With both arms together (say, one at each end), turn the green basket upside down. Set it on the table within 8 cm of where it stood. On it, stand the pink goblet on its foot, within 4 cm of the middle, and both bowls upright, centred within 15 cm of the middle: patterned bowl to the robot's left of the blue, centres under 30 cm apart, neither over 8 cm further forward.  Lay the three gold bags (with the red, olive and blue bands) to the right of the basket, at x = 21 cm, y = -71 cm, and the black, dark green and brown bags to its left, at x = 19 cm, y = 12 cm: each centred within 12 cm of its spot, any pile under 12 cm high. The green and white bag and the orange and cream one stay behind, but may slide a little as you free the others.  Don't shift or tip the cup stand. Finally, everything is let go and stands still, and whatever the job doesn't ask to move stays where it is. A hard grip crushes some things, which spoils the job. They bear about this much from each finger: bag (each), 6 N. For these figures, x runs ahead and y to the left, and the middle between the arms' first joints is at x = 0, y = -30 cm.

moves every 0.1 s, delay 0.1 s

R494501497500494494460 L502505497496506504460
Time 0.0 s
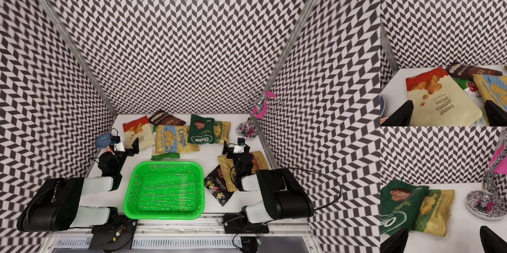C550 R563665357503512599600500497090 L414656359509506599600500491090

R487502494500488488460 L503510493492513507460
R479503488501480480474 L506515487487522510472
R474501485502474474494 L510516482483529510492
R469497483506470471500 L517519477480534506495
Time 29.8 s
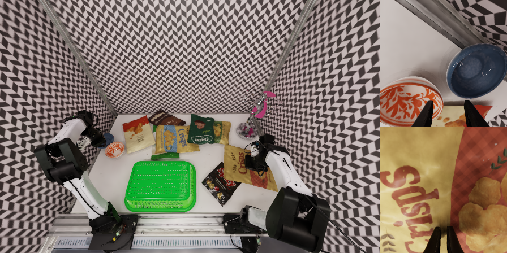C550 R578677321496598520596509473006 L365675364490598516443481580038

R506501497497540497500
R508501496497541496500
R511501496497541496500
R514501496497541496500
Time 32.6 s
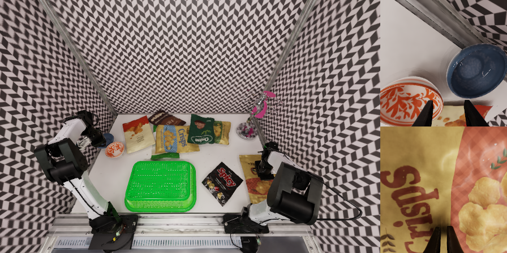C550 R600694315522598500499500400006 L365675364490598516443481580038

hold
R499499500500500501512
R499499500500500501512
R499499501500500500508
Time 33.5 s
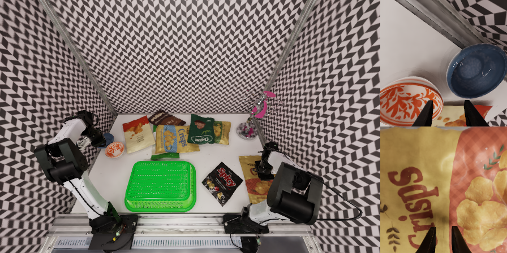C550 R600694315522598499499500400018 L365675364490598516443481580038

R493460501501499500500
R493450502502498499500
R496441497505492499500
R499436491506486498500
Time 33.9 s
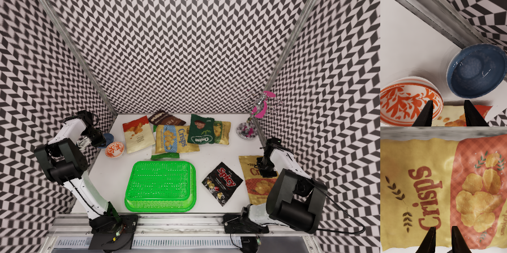C550 R599683316523597502499502400018 L365675364490598516443481580038

R504430487509479495500
R507426486511475493500
R508427486511471488500
R507428488512469484500
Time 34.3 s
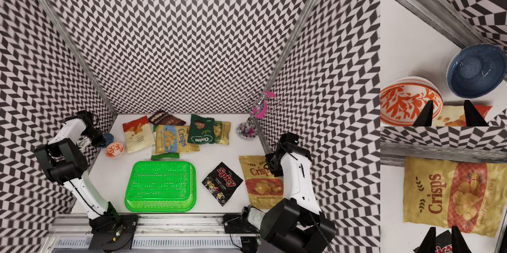C550 R602660312530594517514513402018 L365675364490598516443481580038

R507430490511468479500
R508431492511469475500
R508431494509470471500
R508431496508472469500
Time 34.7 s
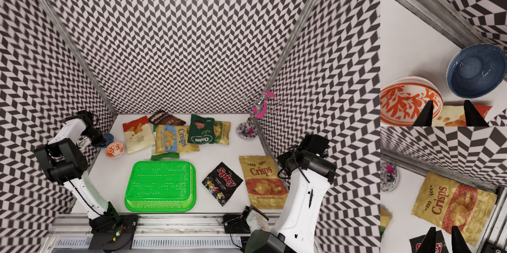C550 R606639307542583537541519411018 L365675364490598516443481580038

R509430498506474465500
R510429499506476463500
R508447503505482472500
R505463507504487481500
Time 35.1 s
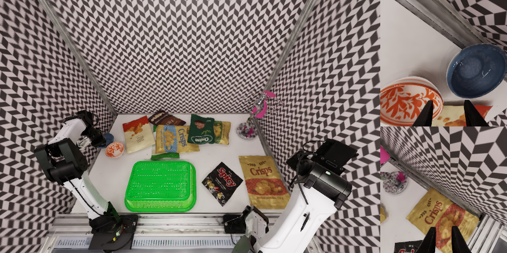C550 R609622302556567549561507421018 L365675364490598516443481580038

R502477511504490488500
R502482511504493492500
R502484510505494494500
R502484509505495494500
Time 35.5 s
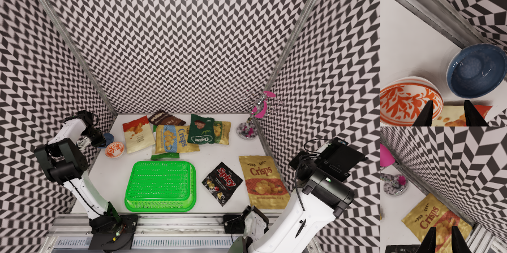C550 R609618302559562553567501425018 L365675364490598516443481580038

R502486508505496495500
R501489505504498496500
R501492503502499498500
R500495501
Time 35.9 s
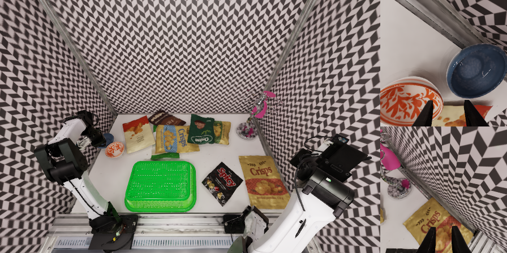C550 R609615304559557557569500428018 L365675364490598516443481580038

R500498500
R500502499
R500503499
R500503499
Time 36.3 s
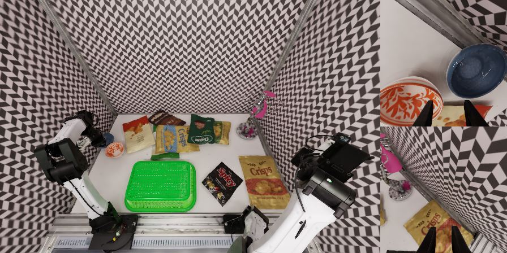C550 R609613304559556558570500428018 L365675364490598516443481580038

R500503499
R500503499
R499503499
R499503499
R499502499
R499502499
R499502499
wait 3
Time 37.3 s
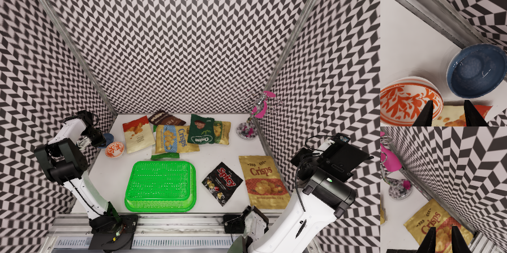C550 R609614304559557557570500428018 L365675364490598516443481580038

hold
L496512502
L493523504
L494524504
L494528505
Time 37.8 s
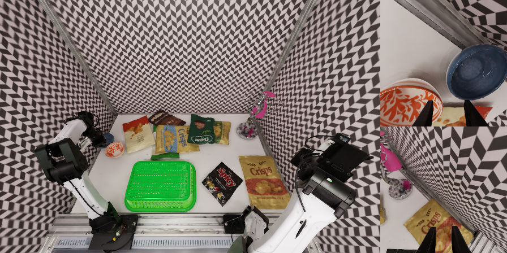C550 R609614304559557557570500428018 L365677365490598517443480580038

L493531505
L493535504
L493534502497500499500
L494530501497500499500
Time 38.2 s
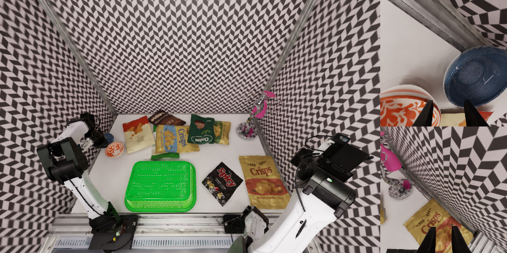C550 R609614304559557557570500428018 L364681367488597519443478579038

L496530499496500498500
L498532498495501498500
L499533496495501497500
L500533495494501497500
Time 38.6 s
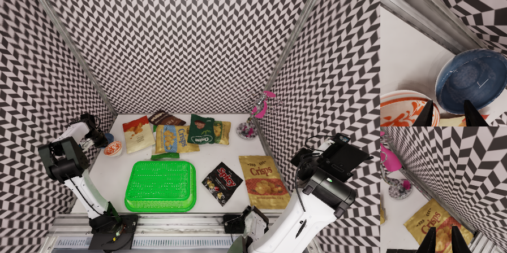C550 R609614304559557557570500428018 L362683369487597521443475579038

L500531495495501497500
L499526496495501497500
L499521497496501498500
L499518498497501498500
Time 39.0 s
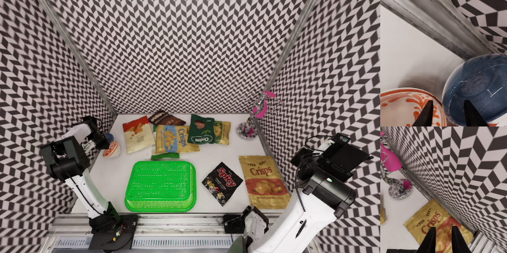C550 R609614304559557557570501428018 L363688368488598518443478579038

L499517498497501498500
L498517498497500498500
L499517498497500498500
L499515498497500498500
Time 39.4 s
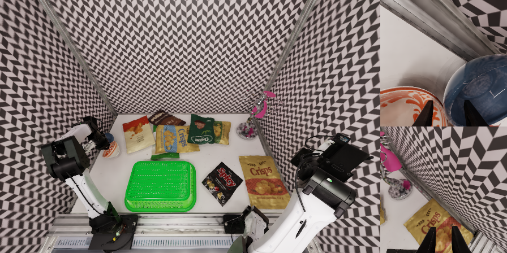C550 R609614304559557557570501428018 L363689368488598517443479580038

L499509499
L499502500
hold
L500500501501501499494
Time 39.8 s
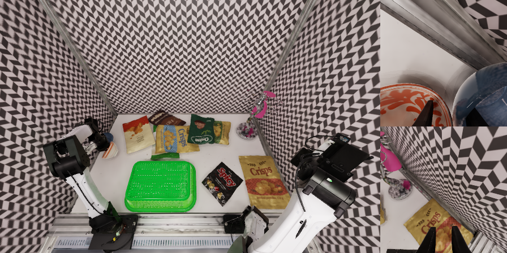C550 R609614304559557557569501428018 L362692367489598515443481580038

L500500501501500500494
L500500501500500500487
L500500501500500500487
L499500500500500500487
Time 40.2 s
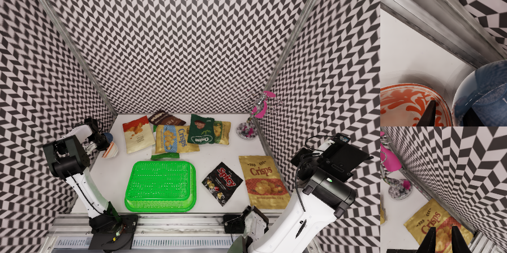C550 R609614304559557557569501428018 L363692367490598516443481580029

L499500500500500501487
L500500499499500500487
L500500498499500500490
L501500498499500500492
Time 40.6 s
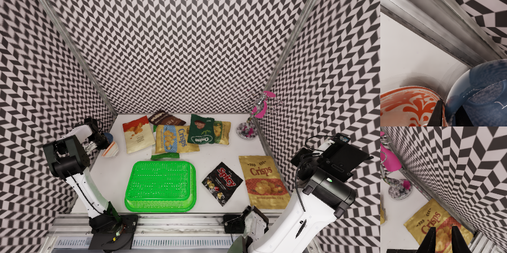C550 R609614304559557557569501428018 L362692368490598517443480580014

L501500498499500500493
L500499499499500500494
L500498500500500501495
L500498500500500501504
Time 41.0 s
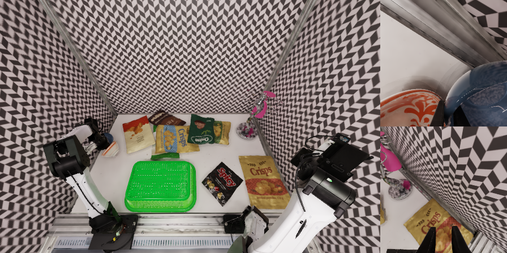C550 R609614304559557557569501428018 L362692368490598516443481580010

hold
hold
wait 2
L500492500
L500485500
